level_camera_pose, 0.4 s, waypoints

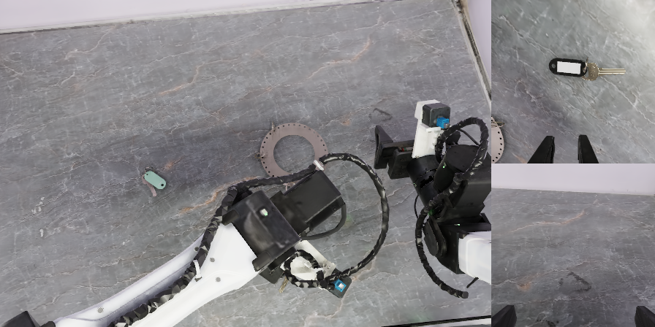R 288 651 292, -10 39 91, 99 -3 13, 90. L 57 647 76, 19 98 2, -56 12 -82, 17. Camera 741, 0 94 33, 100 0 0
R572663323490539591599497513090 L514662269519598502444512418017

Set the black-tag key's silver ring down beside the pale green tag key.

L518664264512599491431502427016
